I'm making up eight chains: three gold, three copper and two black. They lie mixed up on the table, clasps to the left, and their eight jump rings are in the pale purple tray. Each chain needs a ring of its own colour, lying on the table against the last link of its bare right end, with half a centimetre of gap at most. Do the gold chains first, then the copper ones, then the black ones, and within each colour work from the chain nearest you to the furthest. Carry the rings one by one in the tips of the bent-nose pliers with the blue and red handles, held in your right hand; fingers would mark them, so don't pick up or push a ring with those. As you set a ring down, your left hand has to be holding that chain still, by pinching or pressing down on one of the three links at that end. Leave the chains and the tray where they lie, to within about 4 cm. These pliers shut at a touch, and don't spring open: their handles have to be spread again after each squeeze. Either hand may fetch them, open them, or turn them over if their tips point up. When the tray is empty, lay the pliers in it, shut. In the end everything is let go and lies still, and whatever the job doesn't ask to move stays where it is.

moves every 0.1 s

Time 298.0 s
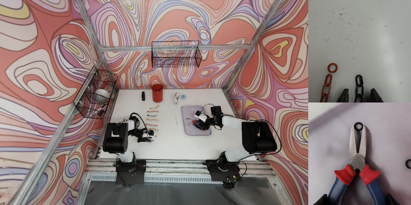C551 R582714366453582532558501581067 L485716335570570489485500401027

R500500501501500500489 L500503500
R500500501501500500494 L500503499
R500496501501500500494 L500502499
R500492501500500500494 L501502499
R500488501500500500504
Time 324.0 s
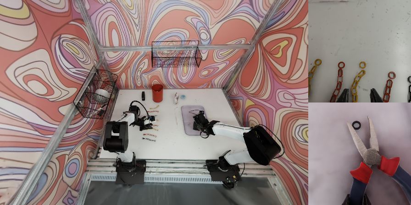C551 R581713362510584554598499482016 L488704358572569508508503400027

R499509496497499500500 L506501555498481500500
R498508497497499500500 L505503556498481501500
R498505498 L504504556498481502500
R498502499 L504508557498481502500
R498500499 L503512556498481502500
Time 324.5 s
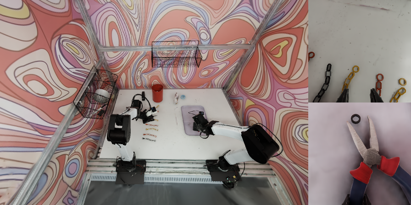C551 R580715361510585552599498483016 L491705376570569519527499404027

L501512544499484502500
L501515537499486502500
L501517533500488502500
R500500500500500500520 L501514528501491502500
R500500500500500500520 L500510521502494503500
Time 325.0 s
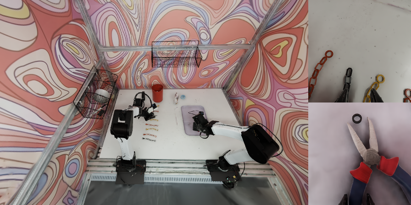C551 R580715362510585552599499483028 L491710385567570525539496408027

R501500500500500500513 L499503516503496503500
L499502514503497503500
R501501498 L499502513503497502500
R501501498 L499503512502497502500
R500487500501500501507 L500506511502497502500
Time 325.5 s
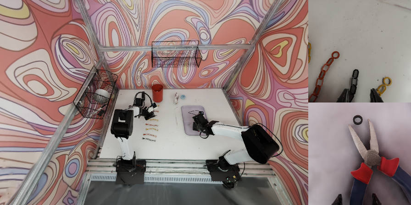C551 R580715362509585552599499483036 L491710388566570528541498409027

R499473502503500502507 L500510508
R499465502503500502522 L500508504
R498463503502500501519 L499506502
R504478501500495499540 L499503501
R511492498499490497533 L499503500
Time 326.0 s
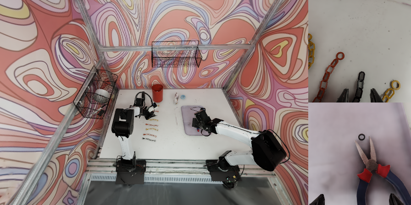C551 R579704364507582557599503483074 L491712390565570530542499409027

R515500497498486497518 L500503499
R513503496499483497500 L500503499
R508501499500480498500 L499503499
R505500502501479498500 L500502498
R503498504502479499500 L500502498
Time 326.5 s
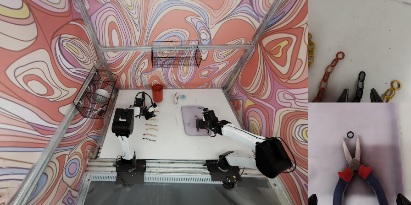C551 R588705363501583556600500498091 L491712390565570530543499410027

R502498504502479499500 L500501498
R497499502502485500500 L500501498
R492500501502491500500 L500501498
R491506501501494501500 L500501498
R492511501501496501500 L500501498
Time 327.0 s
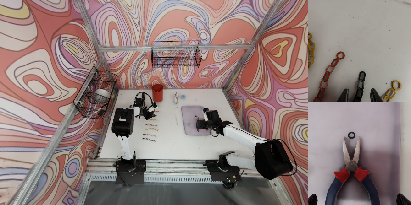C551 R589706363496583556600499508091 L491712390565570530543499410027

R494516501501496501500 L500501498
R494518501501496501500 L500501498
R494515502501497501500
R493510504502497501500
R494508505502497501500
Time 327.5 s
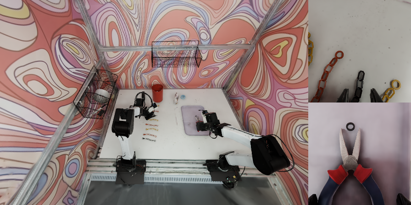C551 R589712363496583555600498509091 L491713390565570530543499409027

R494505504502497501500
R494507502501497501500
R494508501501497501500
R494510500501497501500
R494508500500497501500
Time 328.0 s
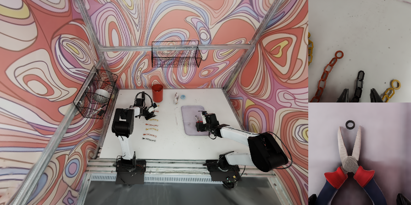C551 R589715363496583556600499509091 L491713390565570529543499409027

R494504501501497501500
R494501501501497501500
R494501501501497501500
R494501500500497501500
R495501499500497501500
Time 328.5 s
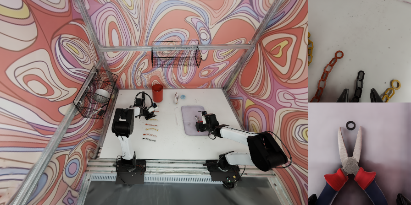C551 R589715363496582557600499509091 L491713390565570529543499409027

R496502499
R497502499
R498501499
hold
hold
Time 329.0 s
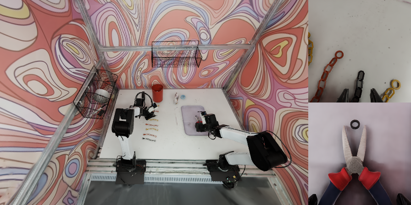C551 R588716363494582557599499511091 L491713390565570529543499410027

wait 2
R499496500500500500494 L503502502500502500500
R498493500500500500494 L506505503500503500500
R498493500500500500489 L507507503500504500500
R499493501500500500489 L506509504500503500500
R500492502501501500491 L504505506
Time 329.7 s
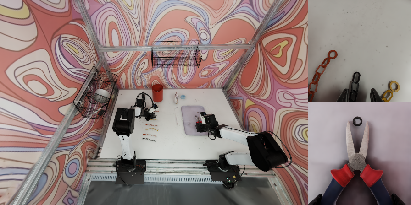C551 R587716362494583556599499512076 L492716388565571527541497409027

R500492503 L503501507502502499500
R500492504 L503499508503502499500
R500492504 L502498508503502499500
R499493504 L502498508503502499500
R500494503 L502498508503502499500
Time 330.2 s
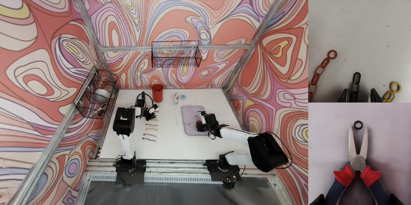C551 R587714363494582556599499512074 L493716389565571527541497409027

R500498501 L502498506
L502498504
R501500500500501500494 L502498502
R501500500500501500494 L501499501
R501500500500501500489 L501501500
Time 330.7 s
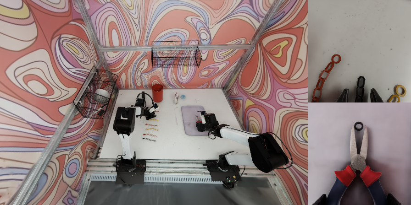C551 R587714363494582556599499512068 L493715390566570527539499408027

R501500500500501500489 L500502499
R501500501500500500489 L500504499
R501500501500500500494 L499504499
R501496501500500500494 L499504499
R501492500500500500494 L499504498
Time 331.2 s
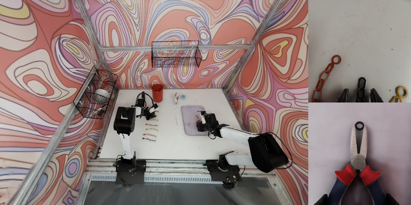C551 R587714363494583556599499512066 L493716391566570527539499408027

R501488500500500500504 L499504498
R500486502 L499503498
R499485504 L499504498
R499485505 L499503497
R500486504 L499504497
